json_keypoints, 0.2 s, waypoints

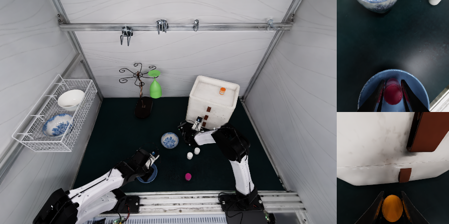R 438 -152 28, 75 -47 -46, -52 -86 3, 31. L 166 162 38, 35 -33 -88, -68 -74 0, 32. Camera -130 65 879, 64 -1 -76, -2 -100 0
{"right": {"points": [348.0, -95.3, 83.7, 451.5, -129.8, 27.6, 425.0, -173.7, 29.1]}, "left": {"points": [123.7, 200.7, 143.4, 148.6, 142.7, 38.1, 183.5, 180.7, 38.1]}}

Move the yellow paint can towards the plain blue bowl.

{"right": {"points": [336.0, -86.1, 108.0, 432.0, -130.7, 50.5, 422.0, -148.0, 50.7]}, "left": {"points": [124.3, 200.5, 143.7, 160.2, 153.6, 38.7, 173.7, 168.3, 38.7]}}
